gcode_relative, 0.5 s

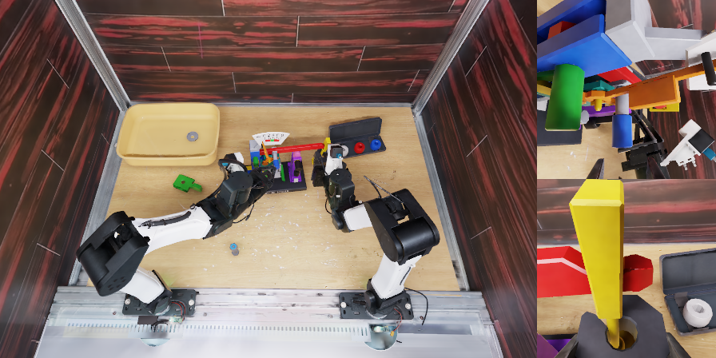R 427 -176 109, 96 14 -23, 12 -99 -10, 55. L 336 -3 180, 79 -52 -33, 6 -46 89, 30. Camera -137 -15 981, 49 2 -87, 2 -100 -1

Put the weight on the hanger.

T1 G91 G1 X-0.4 Y0.4 Z-0.2 A0.0 B0.0 C0.0 S13.2
T2 G91 G1 X0.0 Y0.0 Z0.0 A0.0 B0.0 C0.0 S29.9
